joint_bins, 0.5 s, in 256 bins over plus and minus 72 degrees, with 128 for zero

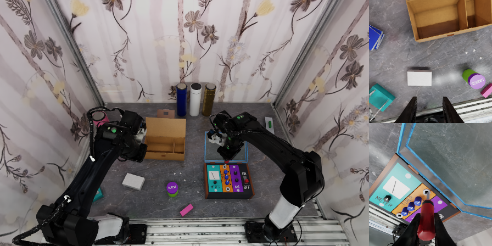R joints 30 100 89 -79 1 -14, 275 -144 150, -1 -2 -100, 70 -71 1, 20. L joints -15 76 78 -78 1 0, 250 238 211, 24 -6 -97, -26 -96 0, 35. Camera -116 62 882, 62 -2 -78, -1 -100 1

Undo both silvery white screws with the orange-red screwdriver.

128 127 126 128 128 226 19 128 128 128 128 128 128 89
